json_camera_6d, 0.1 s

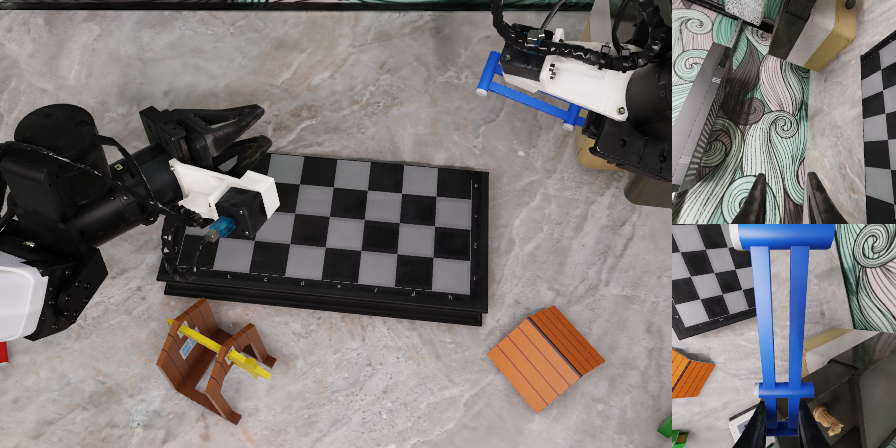R 217 -87 583, -10 -1 99, 34 -94 3, 21. L -77 -88 663, 78 -48 41, 13 76 64, 27. Camera 731, -1 -50 -87
{"right": {"position": [0.217, -0.087, 0.583], "rotation": [-0.933, -0.345, -0.099, 0.344, -0.938, 0.027], "gripper": 0.021}, "left": {"position": [-0.077, -0.088, 0.663], "rotation": [0.612, 0.446, -0.653, 0.129, 0.758, 0.639], "gripper": 0.027}}

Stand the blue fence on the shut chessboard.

{"right": {"position": [0.149, -0.099, 0.595], "rotation": [-0.831, -0.547, -0.098, 0.542, -0.837, 0.078], "gripper": 0.000}, "left": {"position": [-0.036, -0.089, 0.645], "rotation": [0.426, 0.783, -0.453, -0.069, 0.527, 0.847], "gripper": 0.030}}
